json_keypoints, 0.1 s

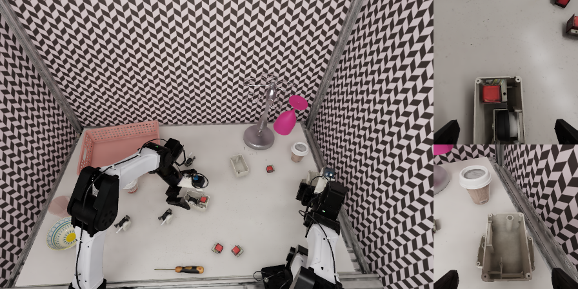R 241 -450 114, 77 -37 -52, -43 -90 0, 88. L 294 -6 72, -30 -53 -79, -88 47 2, 88. Camera -147 -36 874, 64 -9 -76, -14 -99 0
{"right": {"points": [148.4, -405.8, 176.2, 264.0, -401.4, 113.6, 217.6, -498.5, 113.7]}, "left": {"points": [330.1, 57.4, 167.8, 246.6, 19.3, 73.5, 341.7, -31.4, 71.5]}}

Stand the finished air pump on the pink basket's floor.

{"right": {"points": [148.6, -404.7, 176.8, 266.5, -400.9, 118.7, 220.9, -498.4, 119.4]}, "left": {"points": [332.9, 56.0, 165.4, 251.0, 16.6, 70.2, 346.3, -34.2, 70.6]}}
